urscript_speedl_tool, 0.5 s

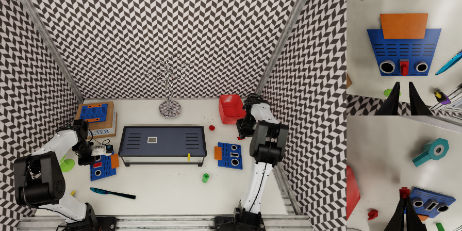R 365 835 533, -1 100 -2, 20 -2 -98, 5. L -396 822 385, -3 100 0, 29 1 -96, 16. Camera 889, 0 78 63, 100 1 0

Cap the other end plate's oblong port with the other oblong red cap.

speedl(in_tool([-0.037, 0.036, -0.008, 0.00, -0.02, -1.31]), a=5) # right
rq_move(255) # right
speedl(in_tool([0.000, 0.000, 0.000, 0.00, 0.00, 0.00]), a=5) # left
rq_move(215) # left
